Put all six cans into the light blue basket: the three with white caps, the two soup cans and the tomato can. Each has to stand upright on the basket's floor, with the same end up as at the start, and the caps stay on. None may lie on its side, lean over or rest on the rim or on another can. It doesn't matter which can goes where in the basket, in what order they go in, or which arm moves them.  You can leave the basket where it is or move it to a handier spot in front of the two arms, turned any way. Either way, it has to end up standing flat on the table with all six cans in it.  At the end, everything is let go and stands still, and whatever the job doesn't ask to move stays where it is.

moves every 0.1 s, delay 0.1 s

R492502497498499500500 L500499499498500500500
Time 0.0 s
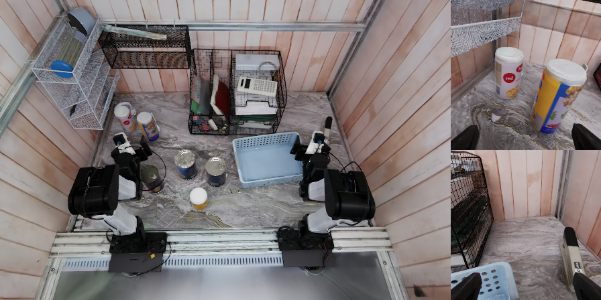C558 R587704391517510598598503483087 L407708391476515596596485526087

R485504495497499499500 L500498499496500500500
R477502492497497499500 L500492499496500500500
R474499491497496499500 L499485500
R475497490498496499500 L498483502497500500500
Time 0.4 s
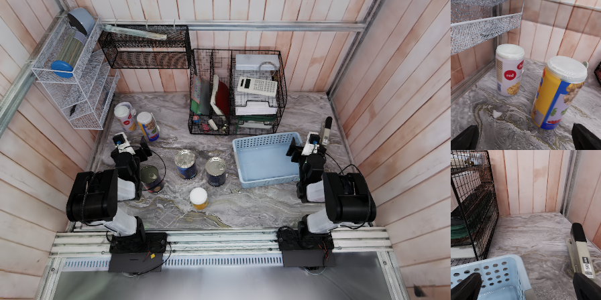C558 R581705390513513598599502486087 L407707390476518596595486526087

R476498491498497498500 L496483503497500500500
R476501491497497498500 L494486503494500500500
R477501491496497498500 L493489501492499500500
R478499491497497498500 L492490501489499501500
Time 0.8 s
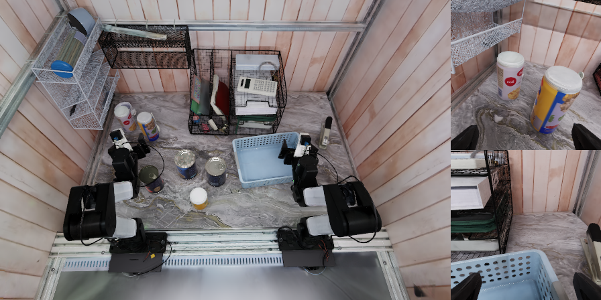C558 R572704387507514599600501493087 L406702390476520595595486527087

R479499491498497498500 L492491500488499501500
R478500492497497498500 L491492500486499501500
R478500492497497498500 L490494498485500500500
R478497492498497498500 L489494498484500500500
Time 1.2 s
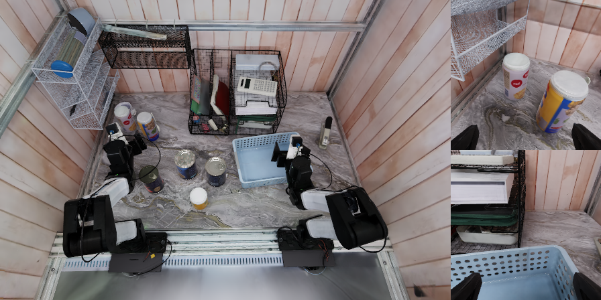C558 R563704385501517599600499499087 L403698390474529592595490530087

R478495493499497499500 L488494497484500500500
R478494494499497499500 L487494497483500499500
R477491496500497500500 L486493496482500499500
R476488497501497500500 L484493495482500498500
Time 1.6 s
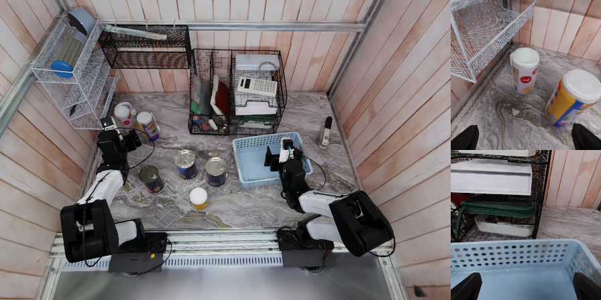C558 R555706381495520598600496506087 L399696390472542586594494533087

R475487497501497501500 L484495495481500498500
R475488496501497501500 L483500495480500497500
R475488496500497501500 L483503495479501496500
R474487495500497501500 L479497499483500496500
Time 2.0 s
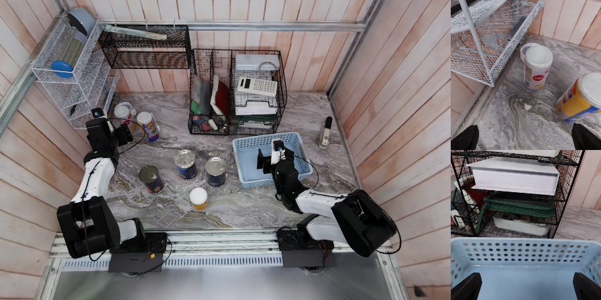C558 R546705379488522597599494513087 L392692391471555578593498536087

R473487495500497502500 L476491502487500497500
R471488495500497502500 L485493501492500498500
R471489495500496502500 L494496499495501499500
R469490495499496501500 L502500498497502499500
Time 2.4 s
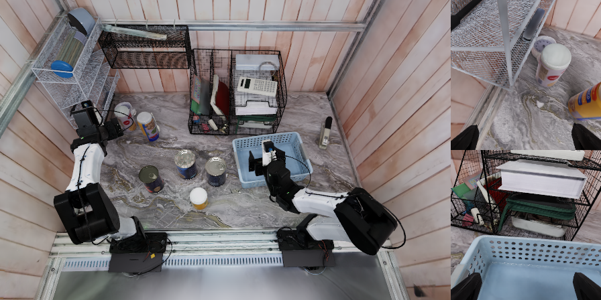C558 R536704377482524595598494520087 L385691392471565571593500538087

R467492494498495500500 L502498499
R464492493498495500500 L501495501
R462492492497494500500 L500495502
R460493491497494500500 L500494502
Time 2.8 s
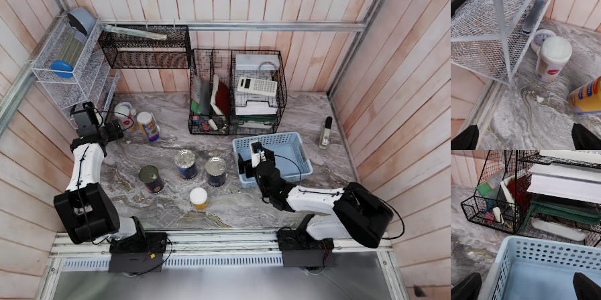C558 R524702374474526593595493529087 L386692391472567569593501537087

R459493490497494500500 L499494503
R471494494498496501500 L499497501
R471495494497496500500
R467494493497495500500
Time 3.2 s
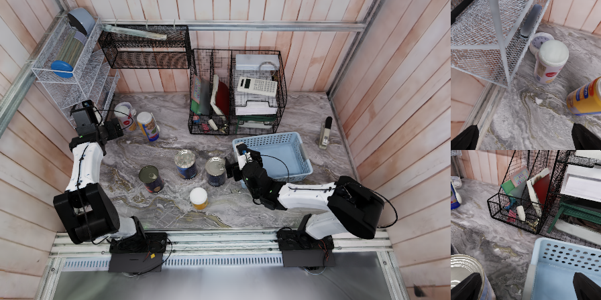C558 R512702371466530589592492537087 L386690391473566570593500536087

R465493492498495501500
R462493491497494501500
R462494490497494500500
R459492490497493500500
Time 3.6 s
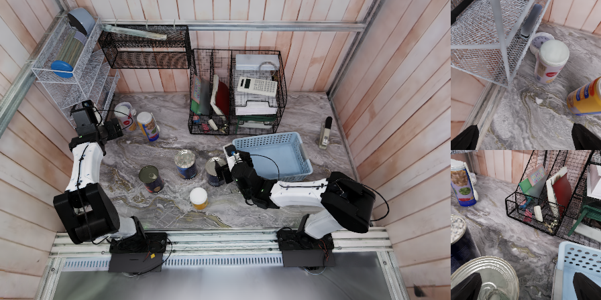C558 R501702368460533586589492545087 L386690391473566570593500536087

R456493488497492500500
R456494488496491500500
R457495488496491500500
R456495487495491500500
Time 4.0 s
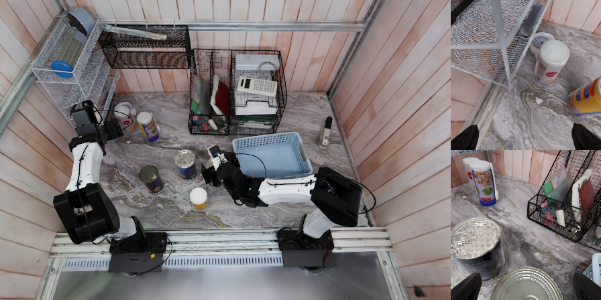C558 R488700364453536581585492552087 L386690391473566570593500536087

R455495486495490500500
R458495487496491500500
R458496486496491500500
R457496485495490499500
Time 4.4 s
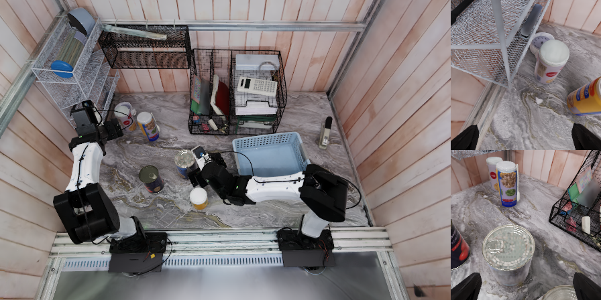C558 R475699361447539575579493560087 L386690391473566570593500536087

R461496487496491500500
R459496486495491500500
R458497485495491499500
R463497487496492500500
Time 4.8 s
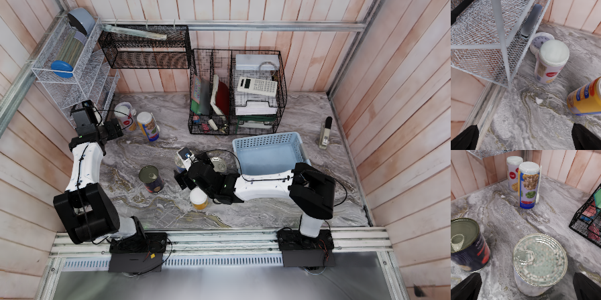C558 R465699358442542570575494566087 L386690391473566570593500536087

R462498486496491500500
R461500486496491500500
R465498488496492500500
R464500487497492501500
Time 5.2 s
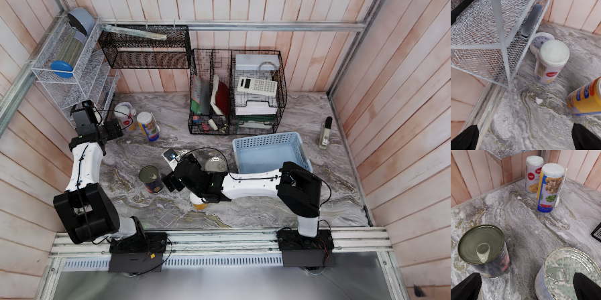C558 R451699355436545563568496573087 L386690391473566570593500536087

R467502487497492501500
R469502489497493501500
R473506489498493501500
R477506491498494501500
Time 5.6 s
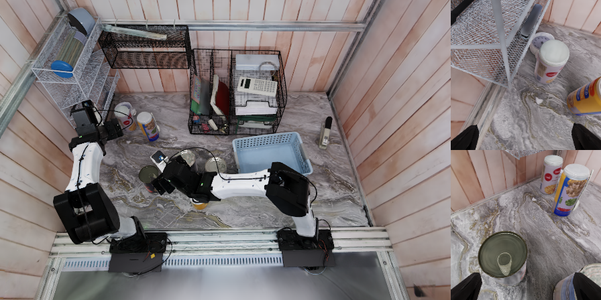C558 R442700353432546557564498577087 L386690391473566570593500536087

R479507492498495501500
R483502493499496501500
R488502494500497501500
R491502495500497502500
